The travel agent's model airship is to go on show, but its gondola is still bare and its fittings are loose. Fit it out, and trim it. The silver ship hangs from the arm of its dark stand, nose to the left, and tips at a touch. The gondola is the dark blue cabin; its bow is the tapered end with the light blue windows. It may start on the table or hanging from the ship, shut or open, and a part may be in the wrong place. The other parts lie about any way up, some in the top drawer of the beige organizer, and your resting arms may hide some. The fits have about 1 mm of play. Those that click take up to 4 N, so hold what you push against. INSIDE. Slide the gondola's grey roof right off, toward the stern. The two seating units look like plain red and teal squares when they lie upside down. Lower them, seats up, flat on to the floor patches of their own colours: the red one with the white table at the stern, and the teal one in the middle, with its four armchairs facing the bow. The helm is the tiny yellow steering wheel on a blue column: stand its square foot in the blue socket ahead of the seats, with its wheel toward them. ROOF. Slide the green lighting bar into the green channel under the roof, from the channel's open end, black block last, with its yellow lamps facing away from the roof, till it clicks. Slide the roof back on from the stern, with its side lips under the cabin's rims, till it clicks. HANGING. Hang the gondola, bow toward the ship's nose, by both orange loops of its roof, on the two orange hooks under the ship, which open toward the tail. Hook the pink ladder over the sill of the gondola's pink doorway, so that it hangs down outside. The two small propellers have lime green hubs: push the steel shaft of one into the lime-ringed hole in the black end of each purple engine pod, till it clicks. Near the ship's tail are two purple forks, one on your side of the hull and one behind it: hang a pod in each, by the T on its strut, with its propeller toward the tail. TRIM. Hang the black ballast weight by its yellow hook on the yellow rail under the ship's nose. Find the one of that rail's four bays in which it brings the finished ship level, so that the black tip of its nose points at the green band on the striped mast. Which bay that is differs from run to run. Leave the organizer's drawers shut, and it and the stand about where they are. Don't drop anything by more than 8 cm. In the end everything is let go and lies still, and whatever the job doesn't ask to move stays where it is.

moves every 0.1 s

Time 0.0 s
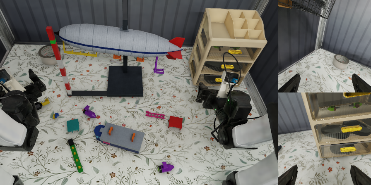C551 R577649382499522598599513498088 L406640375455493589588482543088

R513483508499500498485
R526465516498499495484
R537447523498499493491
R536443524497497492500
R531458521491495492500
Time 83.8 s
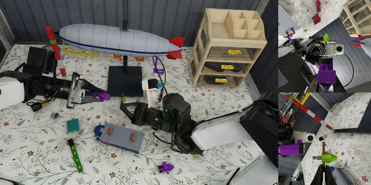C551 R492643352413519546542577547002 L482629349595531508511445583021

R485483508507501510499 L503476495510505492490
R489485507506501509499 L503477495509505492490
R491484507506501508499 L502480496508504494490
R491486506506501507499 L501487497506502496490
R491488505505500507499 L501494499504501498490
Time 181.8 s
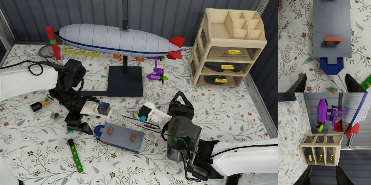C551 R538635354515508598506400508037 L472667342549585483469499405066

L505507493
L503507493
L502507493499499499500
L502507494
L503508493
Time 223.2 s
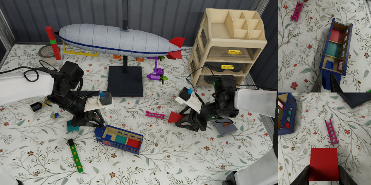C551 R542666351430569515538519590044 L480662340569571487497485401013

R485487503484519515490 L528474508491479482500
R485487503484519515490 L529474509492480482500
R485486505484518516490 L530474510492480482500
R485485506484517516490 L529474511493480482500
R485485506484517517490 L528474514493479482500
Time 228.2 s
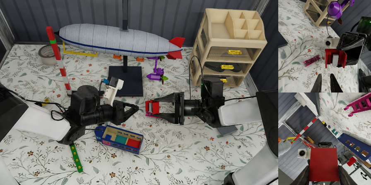C551 R521652356403521515505572431044 L508652352588524541546439436013

L505501503
L510502504500500501500
L513503506
L512502506501500502500
L511505508
L510506507
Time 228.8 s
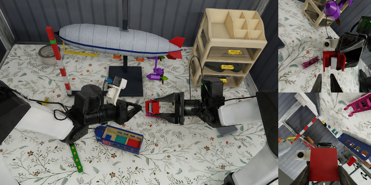C551 R521652356403521515505572431044 L511651353588525541547440435013

L511506508
L512506508500499502500
L512505508
L510505507
L507505505
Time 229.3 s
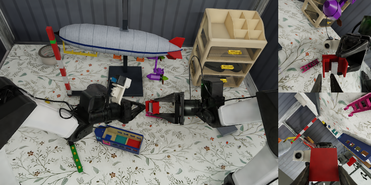C551 R521652356403521515505572431044 L514652354588525541548441435013

L504505505
L504504504
L504504504
L504504504
L504504503
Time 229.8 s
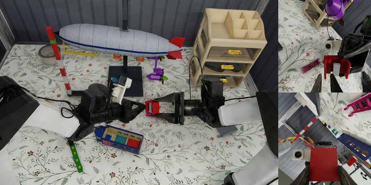C551 R521652356403521515505572431044 L515653355587526542548441436013

L503502502
hold
hold
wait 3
L502501501
L505502502
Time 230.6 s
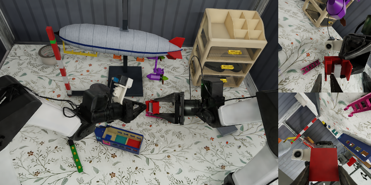C551 R521652356403521515505572431044 L515654356587526541549441436013

L505502502
L506502502500500501500
L506502503
L505501503
L502502501
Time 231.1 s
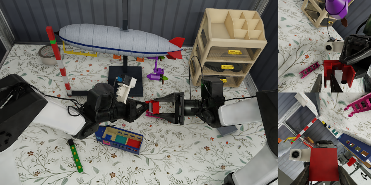C551 R521652356403521515505572431044 L518654357587527541549441435013

L500502500
hold
hold
L500501500499500500487
L500501499500500500487
hold
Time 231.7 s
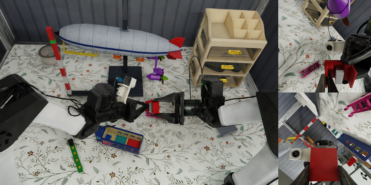C551 R521652356403521515505572431044 L518654357587527542549441436003

hold
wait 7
R500500500500501500518
R500500500500501500518
R500500499500500500513
L498500501
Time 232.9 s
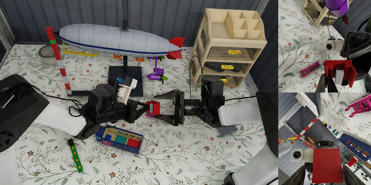C551 R521652357403521516504572431061 L518655356587527541549442435003

L497499502
L498499502
R505499497 L499499501
R510498496
R516497495
R520496494
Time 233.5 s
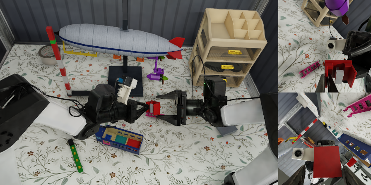C551 R524652356404522517504573431061 L518655356587527541549442435003

R527494492 L491498493496498507497
R532491490499497501500 L483496487493496514497
R524492490500497502500 L476494482490494520497
R511495488499496502500 L473492481490494523497
R501499486497495503500 L473500479489494526497
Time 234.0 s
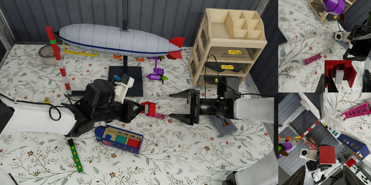C551 R533650356404523519504573432061 L513651352580542543560445442003

R499498489498496503500 L473505480488493528497
R499496493499497503500 L471506480488493529497
R499496496500498503500 L470504480488493530497
R499496497 L467504481488493530497
R500497499 L464504480489493530497
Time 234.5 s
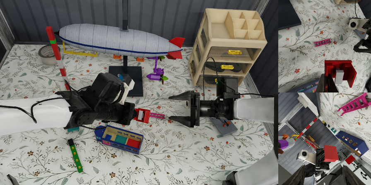C551 R533650354404521516504572431061 L507651346562567540577457452003

R500498499 L460506479489492530497
L459507478489492529497
L467504484492493522497
L470505486493494521497
L473508487493494520497
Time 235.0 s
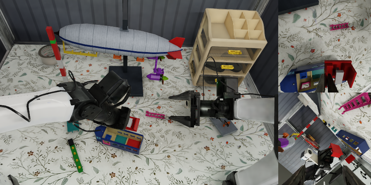C551 R533649354403520515504573431061 L498654340537586534589477462003

L476508488494494519497
L480507491495495515497
L481506492496495514497
L483504494497496513497
L486503494497496512497
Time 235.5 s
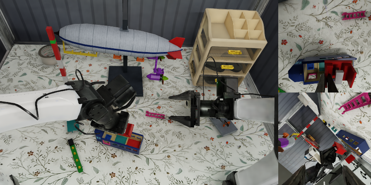C551 R533649354403520515504573431061 L494657337523592531593488466003

L486503494497496512497
L485503494497496512497
L485503494497496512497
L486501495498497510497
L488499497498498508497
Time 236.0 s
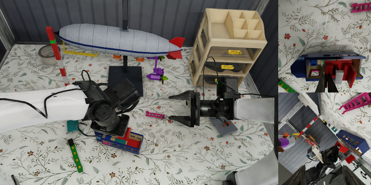C551 R533649354403520515504573431061 L492660335515595528595495469003

L490497498499498506497
L492496499499498506497
L492496499500499505497
L492497499500499505497
L493497498500499504497
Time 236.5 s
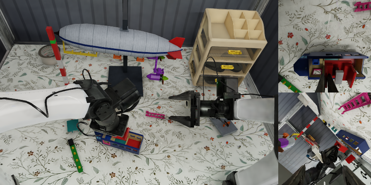C551 R533649354403520515504572431061 L491660335512595528595497470003

L494498498499499503497
L497498499
hold
hold
hold
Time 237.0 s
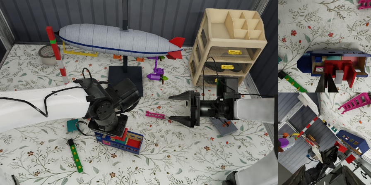C551 R533649354403520515504572431061 L489659334509596527595499470003

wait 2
L502504501
L502508501
L502510500500501499497
L501511500
L499511498
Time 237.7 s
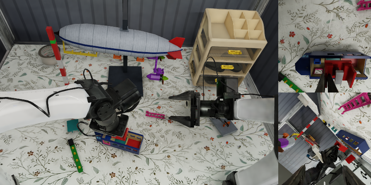C551 R533649354403520515504572431061 L490660335510595528595499470003

L498511496
L498509495
L498509494
L498508495
L498508495
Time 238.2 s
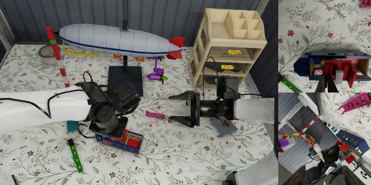C551 R533649354403520515504572431061 L490662334510596528595499470003

L498508495
L498509495
L499509495
L499508495
L499508496
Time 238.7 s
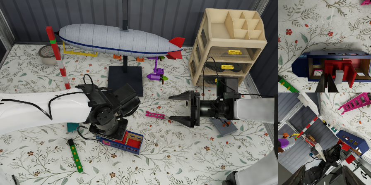C551 R533649354403520515504572431061 L490663334510596528595499470003

L498509496
L498508497
L498506497
L498505497
L498505497
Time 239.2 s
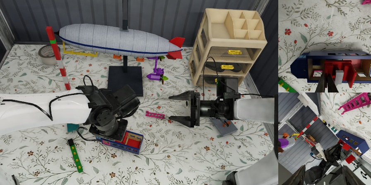C551 R533649354403520515504572431061 L490664334510596528595499470003

L498505497
L499504497
L499502498
L500501498
hold
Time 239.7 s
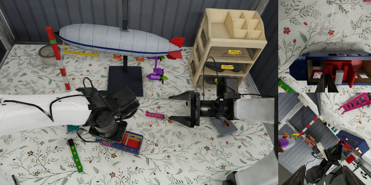C551 R533649354403520515504572431061 L489665333510596528595499470003

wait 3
L503500499497500501497
L507500498495500501497
L511499497493500502497
L514499497492500502497
L515498497491500502497
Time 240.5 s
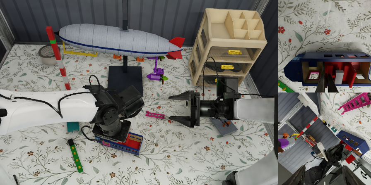C551 R533649354403520515504572431061 L492666333508597523595499469003

L513499496490500502497
L513499496490500503497
L512499496490499503497
L508499496493499502497
L507499496493499502497
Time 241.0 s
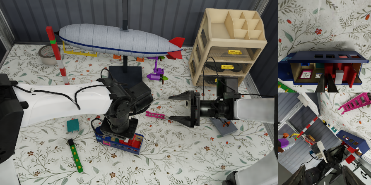C551 R533649354403520515504572431061 L496666332506599514595499470003

L507499496493500502497
L509499497493500502497
L509500496493500502497
L509500496492500502497
L508500496493500502497
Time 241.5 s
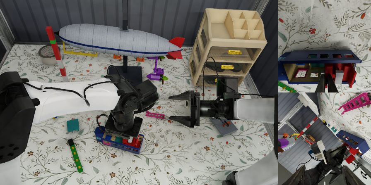C551 R533649354403520515504572431061 L500665332505600508595498470003

L505500497494500502497
L502500497496500502497
L501500497497500501497
L501500498
L501500498
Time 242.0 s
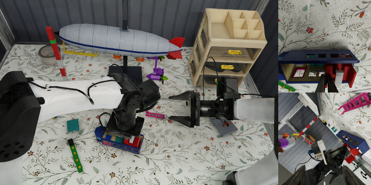C551 R533649354403520515504572431061 L501665332504600505595498470003

L501500498
hold
hold
hold
hold
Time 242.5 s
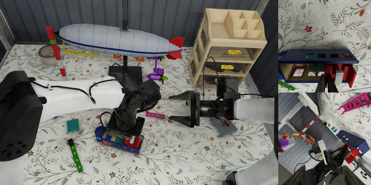C551 R533649354403520515504572431061 L501665331503600503595498470003

L500503500
L501506501499499501497
L501507501
L502508501
L502507501
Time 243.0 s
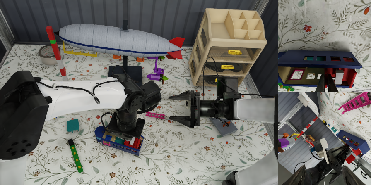C551 R533649354403520515504572431061 L501668331502600502596499471003

L504507501
L505508501
L505510501
L505510501
L504508501
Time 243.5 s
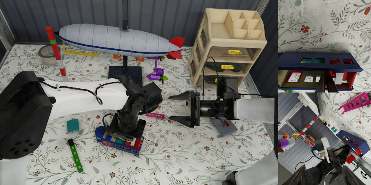C551 R533649354403520515504572431061 L502669331502600501596499471003

L503508500
L502508500
L502508500
L501508500
L499507500
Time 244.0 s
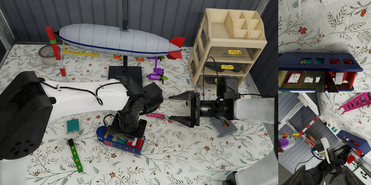C551 R533649354403520515504572431061 L503669331503600502596498471003

L500500500500500500497
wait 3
L501502500
L502504499500502501497
L503505499
L503507499501503501497
L503507499501503501497
L500500500500500500497
L500500500
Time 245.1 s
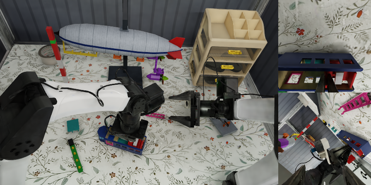C551 R533649354403520515504572431061 L504669331504600503595497470003

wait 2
L500502500500501501497
L501503499
L502505499499502502497
L503506499499503502497
L502506499499503502497
L500506498
L499503499
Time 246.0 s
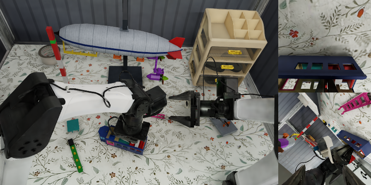C551 R533649354403520515504572431061 L505672331502600502595499469003

L499496500
L499494501
L499494501
L499494501
L499494501
